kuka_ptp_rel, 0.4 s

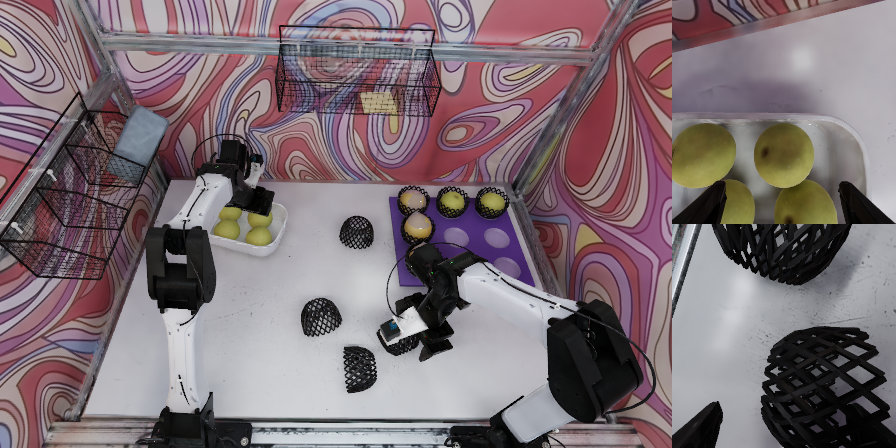R joints 29 91 58 -58 -18 -86, 201 -136 73, -17 25 -95, 91 42 -5, 88. L joints -3 129 115 -47 6 11, 551 262 114, 46 -12 -88, -25 -97 0, 80. Camera -121 54 886, 62 -2 -78, 1 -100 3

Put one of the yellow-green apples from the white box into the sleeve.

R: PTP_REL {A1 -1.85, A2 4.42, A3 13.19, A4 -13.36, A5 -0.11, A6 -3.74}
R: GRIP(88.3)
L: GRIP(80.1)
